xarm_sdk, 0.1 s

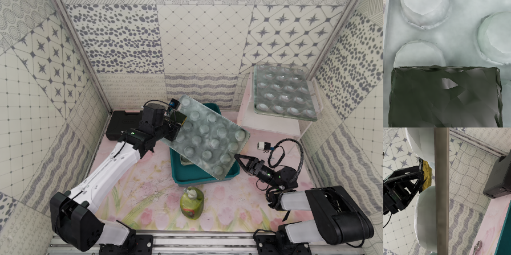R 278 -135 215, 54 83 15, 40 -10 -91, 4. L 390 127 295, 76 -34 -55, -49 -86 -15, 51. Camera -119 55 884, 64 0 -77, 0 -100 0
right.set_servo_cartesian([277.9, -134.6, 214.8, -80.7, -22.9, -36.7])
right.set_gripper_position(34)
left.set_servo_cartesian([389.8, 126.5, 294.6, -164.4, -55.5, -42.9])
left.set_gripper_position(465)

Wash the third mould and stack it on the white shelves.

right.set_servo_cartesian([277.9, -134.6, 214.8, -80.7, -22.8, -36.6])
right.set_gripper_position(0)
left.set_servo_cartesian([417.5, 138.4, 276.8, -163.1, -57.3, -45.8])
left.set_gripper_position(425)
